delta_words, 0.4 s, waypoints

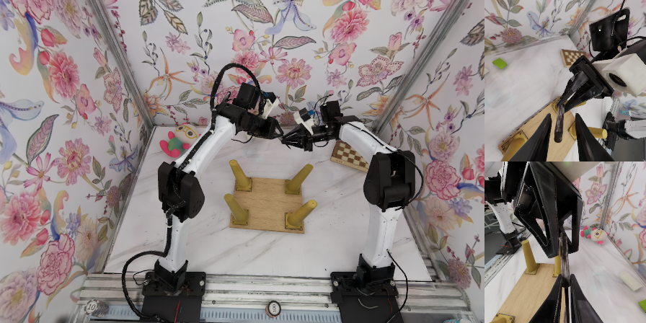R 145 623 577, -98 21 -4, -2 8 100, 12. L 111 583 575, 73 63 28, 64 -47 -61, 34. Camera 858, -1 79 61, 100 1 0

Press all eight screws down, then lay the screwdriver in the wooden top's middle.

R up 1 tipaway 0 close 12 L down 1 tipaway 0 close 34
